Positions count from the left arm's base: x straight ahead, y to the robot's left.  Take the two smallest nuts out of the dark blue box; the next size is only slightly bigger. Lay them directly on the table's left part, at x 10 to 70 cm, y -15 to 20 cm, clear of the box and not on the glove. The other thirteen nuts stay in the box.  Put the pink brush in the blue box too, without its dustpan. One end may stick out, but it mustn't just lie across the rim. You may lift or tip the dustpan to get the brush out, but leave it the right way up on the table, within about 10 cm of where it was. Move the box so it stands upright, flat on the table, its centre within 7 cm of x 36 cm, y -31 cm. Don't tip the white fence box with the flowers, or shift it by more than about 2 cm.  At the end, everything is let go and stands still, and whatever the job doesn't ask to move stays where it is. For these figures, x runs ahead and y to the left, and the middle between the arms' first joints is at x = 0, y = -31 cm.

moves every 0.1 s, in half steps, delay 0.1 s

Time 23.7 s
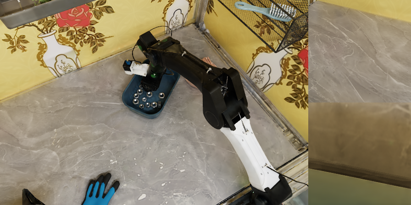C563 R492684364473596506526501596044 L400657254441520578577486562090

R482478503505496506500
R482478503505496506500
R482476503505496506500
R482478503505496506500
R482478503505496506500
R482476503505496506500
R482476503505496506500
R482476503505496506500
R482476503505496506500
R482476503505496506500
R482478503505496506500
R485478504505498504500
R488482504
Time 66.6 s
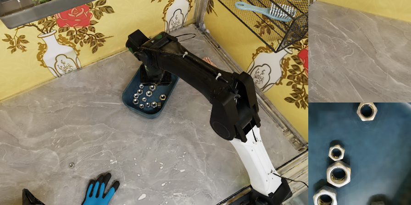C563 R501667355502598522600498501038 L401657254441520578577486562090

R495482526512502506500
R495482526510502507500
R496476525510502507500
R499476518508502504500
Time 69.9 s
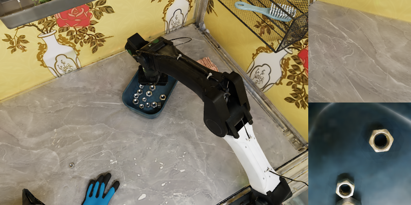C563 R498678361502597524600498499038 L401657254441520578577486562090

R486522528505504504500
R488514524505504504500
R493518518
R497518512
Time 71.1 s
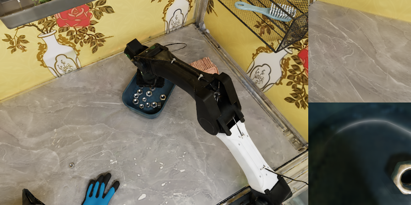C563 R495684365500596526600501497038 L401657254441520578577486562090

R506512501
R506512501
R506512501
R506512501
R506512501
R506512501
R506512501
R506512501
R504512499
R504510499
R504510499
R504510499
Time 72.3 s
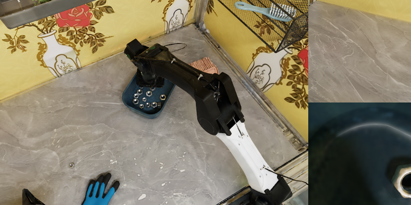C563 R495685365500596527600501497038 L401657254441520578577486562090

R506510498
R506510498
R504510499
R504510499499500498495
R506510498499500498495
R504510499499500498492
R505510496497500500492
R504510495497500500492
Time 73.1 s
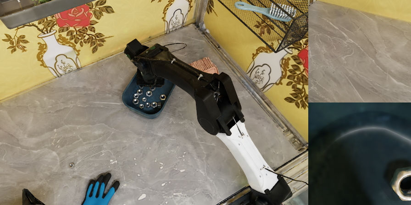C563 R496684366500596528600501497028 L401657254441520578577486562090

R505512494496500501492
R504512492494500499492
R503510490494500499492
R503510490494500499492
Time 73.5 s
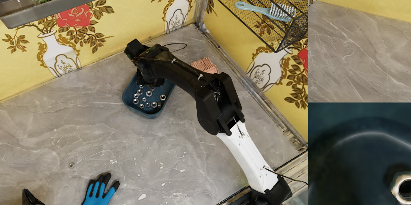C563 R496684367500596529600501497017 L401657254441520578577486562090

R503510490494498499492
R504512489494498499494
R504512489494498499494
R504512489494498499495
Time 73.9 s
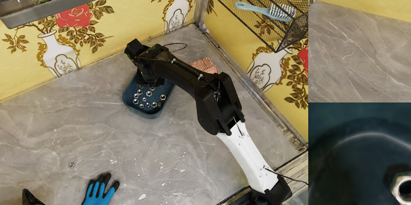C563 R496684367500596529600501497014 L401657254441520578577486562090

R504510489494500499506
R504512489494500499500
R504512489494498499500
R504510489494498499500
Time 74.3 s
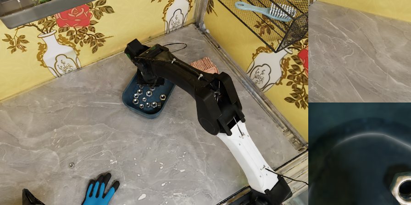C563 R496684367500596529600501497014 L401657254441520578577486562090

R503510488493498498500
R504512489493498498500
R504512489492498499500
R504510489492498499500
R504510489493498498500
R503510488492500499500
R504510489492500499500
R504510489493498498500
R504510489493498498500
R503510488493498498500
R503510488492498499500
R504510489492498499500
R504512489493498498500
R504510489493498498500
R504512489492500499500
R503510488492500499500
R504510489493498498500
R504510489493498498500
R504510489493498498500
R504510489493498498500
R503512488492498499500
R504510489493500498500
R503486490494500499500
R501462492494500499500
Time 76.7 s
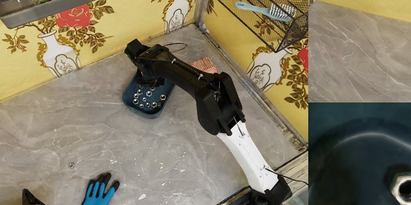C563 R496684367500596529600501497014 L401657254441520578577486562090

R503434490
R500410493
R507386480501498504500
R518374467
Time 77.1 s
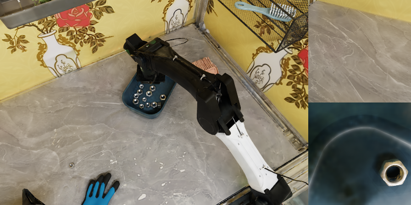C563 R496676366501596528600500496014 L401657254441520578577486562090

R508374434502490506500
R486358414510482510500
R481378434511484512500
R449410441514478515500
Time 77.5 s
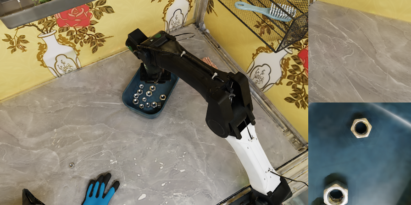C563 R500663355502597525600498500014 L401657254441520578577486562090

R438450444512474513500
R437474432509472508500
R442466449511476512500
R435450453515474516500
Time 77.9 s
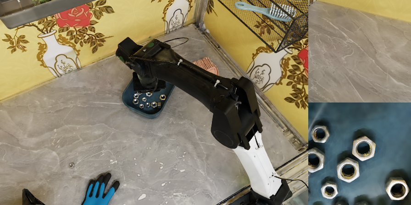C563 R493665345500597525599497512014 L401657254441520578577486562090

R435444453516474518500
R430444442516472518500
R437446452513476518500
R436450448512474516500
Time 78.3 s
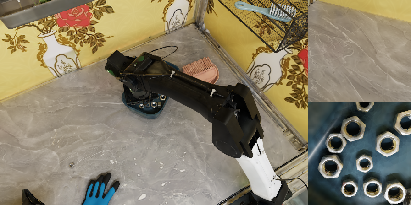C563 R485665336495596527597498523014 L401657254441520578577486562090

R437452449512474516500
R433454437512472516500
R442452449512476516500
R438450447512474516500
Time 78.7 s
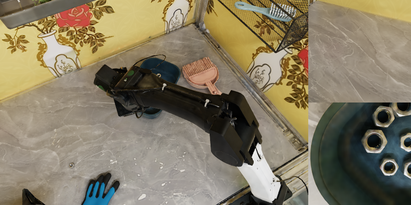C563 R478667327492596527594499535014 L401657254441520578577486562090

R436448448512474516500
R432450438512472516500
R442452449510476517500
R439454445510476517500
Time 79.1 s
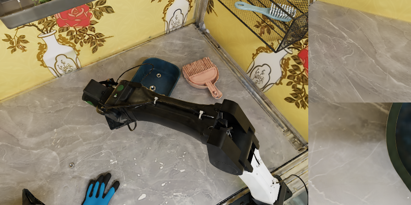C563 R471666317487595527589500546014 L401657254441520578577486562090

R441458447511474514500
R432458436511472514500
R441458447509476516500
R435462446509476516500
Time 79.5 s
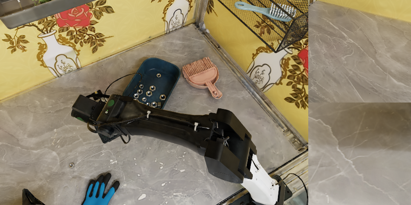C563 R464666308482595526583500556014 L401657254441520578577486562090

R432464448509474516500
R425468439509472516500
R435474449510476513500
R434478442508474511500
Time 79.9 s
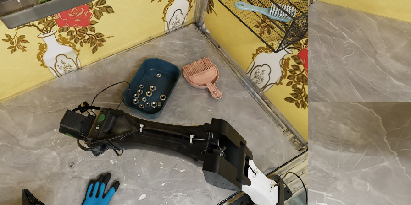C563 R457666299477594526576501565014 L401657254441520578577486562090

R433478443508474511500
R425476436508472511500
R439474445507476510500
R443480443507476510500
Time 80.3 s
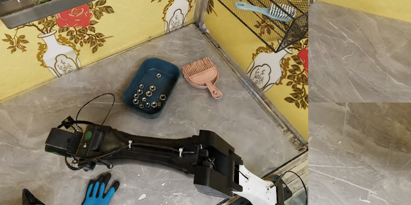C563 R448667290472593524568501574014 L401657254441520578577486562090

R447484442506474508500
R437486435506472508500
R433504430506470508500
R436518431506472508500
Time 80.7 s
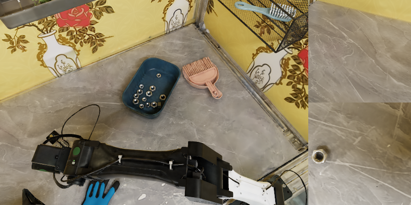C563 R440669282468592522559501581014 L401657254441520578577486562090

R455516449505478506500
R457522469504484509500
R457518482502488513500
R455516486502490516500
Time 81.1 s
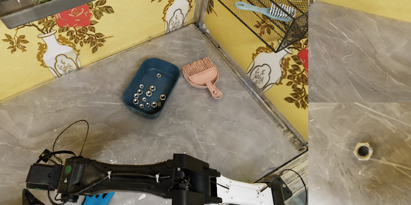C563 R437677276469593521552498585014 L401657254441520578577486562090

R462506486501492514500
R468508487501492512500
R473510487500494510500
R476512488500494510500
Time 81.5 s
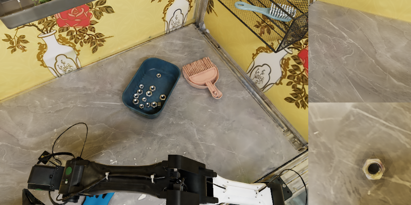C563 R435681276467592521551499586014 L401657254441520578577486562090

R478512487500494510500
R478508487502494509500
R476498488500494510500
R476496488500494510500
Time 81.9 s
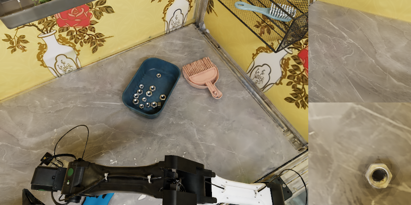C563 R434685276467592521551499586014 L401657254441520578577486562090

R479500488500494510500
R479506488500494507500
R483508488499494506500
R487506490501496504500
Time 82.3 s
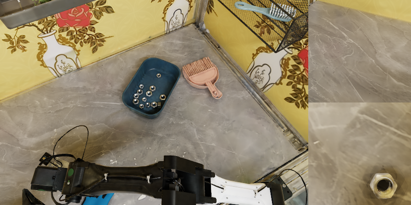C563 R433685276465591521551499586014 L401657254441520578577486562090

R489506488
R489508488
R490508487
R492506489
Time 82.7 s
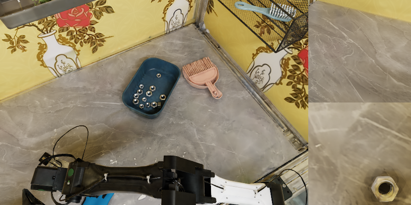C563 R433685276464591521551500586014 L401657254441520578577486562090

R492508489
R493508488
R493508488
R493508488
R493508488
R493508488
R496508488
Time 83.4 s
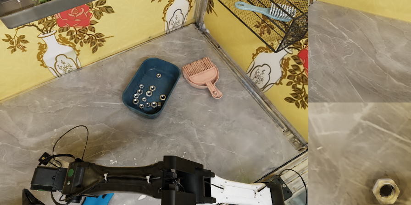C563 R432685276463591522551500586014 L401657254441520578577486562090

R496508488
R496508488
R496508488
R496508488
R496508488499496498516
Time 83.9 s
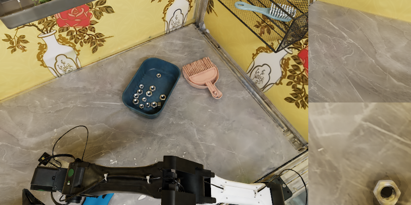C563 R432685276463590522551500586014 L401657254441520578577486562090

R496508488499496498516
R496506488497496500511
R498506487
R499506486
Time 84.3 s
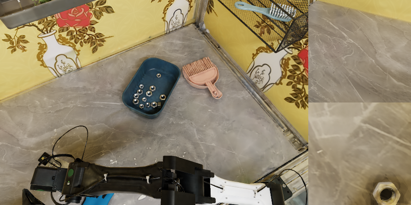C563 R432685277463590522551500586029 L401657254441520578577486562090

R499506486
R502478483
R507452482
R517406482
R525362484496500501500
R541334505494512505500
R526342505494512512500
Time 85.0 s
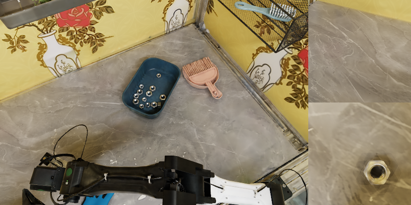C563 R437681276470593521551497586029 L401657254441520578577486562090

R541340525492522516500
R551380539488530514500
R569414556487538510500
R562434556487536510500
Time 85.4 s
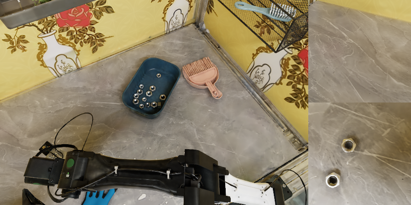C563 R445666281471593521561501579029 L401657254441520578577486562090

R557442553486536511500
R550440547486536515500
R544438542488534517500
R541434545489534518506
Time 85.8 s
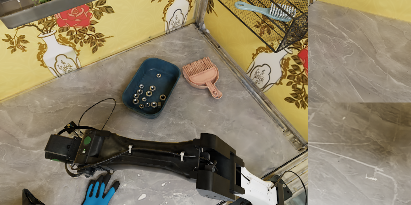C563 R456667290479596521575502566029 L401657254441520578577486562090

R541432552490536520506
R539438546490534517500
R544440549490534517500
R547440550490536517500
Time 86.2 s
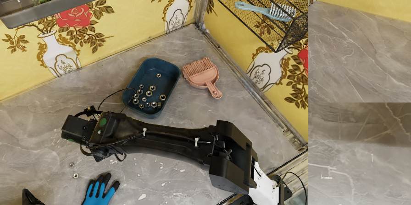C563 R464665299481596520586506551035 L401657254441520578577486562090

R545444544491532514500
R546442548492534516500
R550444547491536514500
R550448540490532513500
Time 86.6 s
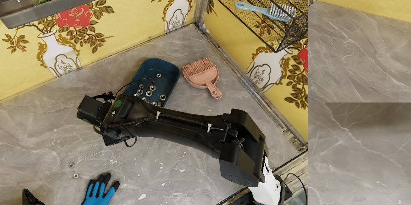C563 R473664307484597518593509535035 L401657254441520578577486562090

R553446545490534513500
R557446547491534512500
R554450539491532512500
R557448543490534510506
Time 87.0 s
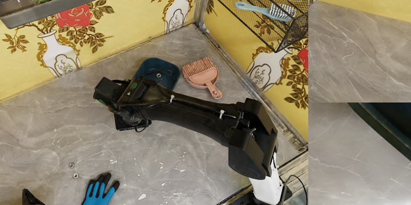C563 R483662317486598515598511516035 L401657254441520578577486562090

R558450544490534510506
R551450539492532509500
R554448542493532510500
R555446544493534510500
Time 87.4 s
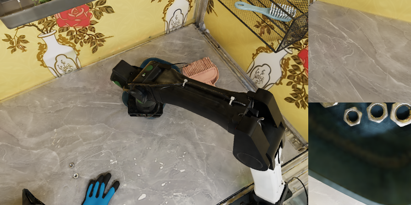C563 R493663325490599511599511498040 L401657254441520578577486562090

R548444541494532512500
R552440546494534512500
R551440549496534511500
R544442542496530511500
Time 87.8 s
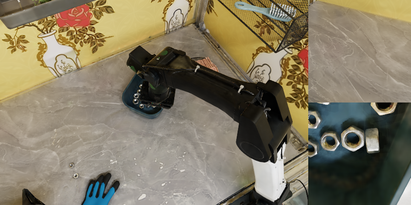C563 R502661333491599508597511480040 L401657254441520578577486562090

R544450539494528509500
R538460531493526508500
R533466528494522505500
R519474516495516504500
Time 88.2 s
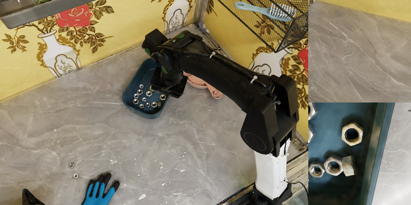C563 R510657340490599507593512466040 L401657254441520578577486562090

R513488510495512504500
R509494508496510505500
R508496511498510504500
R506496508498508504500
